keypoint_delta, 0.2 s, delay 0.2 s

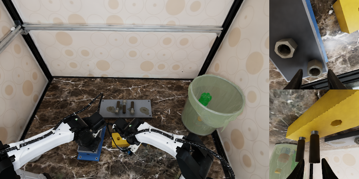R 81 773 356, 39 79 47, -77 1 63, 33. L -192 785 292, 3 100 7, 91 0 -40, 44. Camera 881, 2 76 65, 100 -3 0

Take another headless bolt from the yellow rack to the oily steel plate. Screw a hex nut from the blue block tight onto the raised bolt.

R500516507495502503502500498 L501511501496499503505500500
